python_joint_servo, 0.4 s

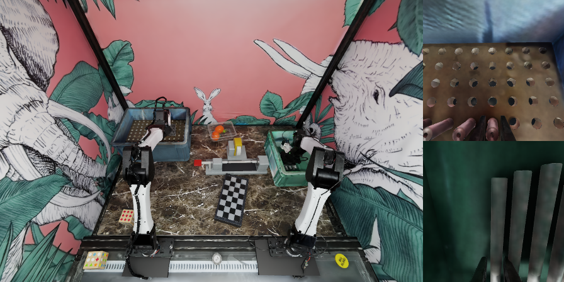R joints -14 125 91 -53 -10 -15, 417 -379 19, 10 15 -98, 2 -99 -15, 18. L joints 0 129 105 -22 -2 -1, 603 296 115, 70 1 -71, 1 -100 -1, 17. Camera -120 43 879, 64 0 -77, 0 -100 0
right.servo_j([-0.241, 2.177, 1.587, -0.922, -0.176, -0.263])
right.gripper.move(0.018)
left.servo_j([0.003, 2.254, 1.838, -0.377, -0.036, -0.009])
left.gripper.move(0.017)

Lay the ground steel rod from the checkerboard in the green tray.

right.servo_j([-0.231, 2.160, 1.634, -0.966, -0.196, -0.242])
right.gripper.move(0.017)
left.gripper.move(0.006)
